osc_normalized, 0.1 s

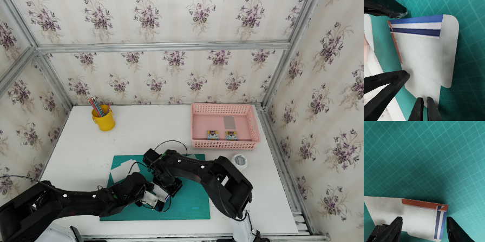R 227 -16 26, 2 4 -100, -61 -79 -4, 55. L 239 56 18, 54 -42 -73, -58 44 -68, 3. Camera -115 -77 881, 64 0 -76, -1 -100 0

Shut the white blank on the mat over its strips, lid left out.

[0.027, 0.033, 0.042, 0.000, 0.000, 0.000, -0.27, 0.000, 0.000, 0.000, 0.000, 0.000, 0.000, 0.93]
